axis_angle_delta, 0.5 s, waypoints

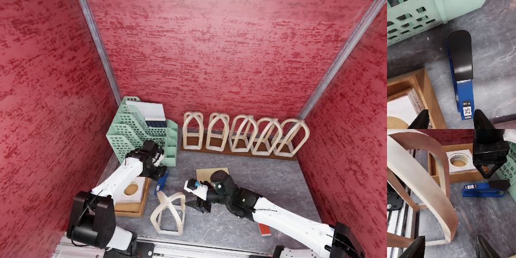R 182 69 193, 11 83 -54, 99 -12 2, 50. L 309 261 103, 25 -6 -97, -26 -96 0, 45. Camera -78 53 872, 69 4 -72, 9 -100 3

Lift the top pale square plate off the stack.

right position: 16.6 -8.4 3.7; rotation: 0.99 -0.05 0.15 20.4; gripper: 5.0
left position: -6.1 6.0 -0.6; rotation: 0.11 0.20 -0.98 36.3; gripper: 4.5
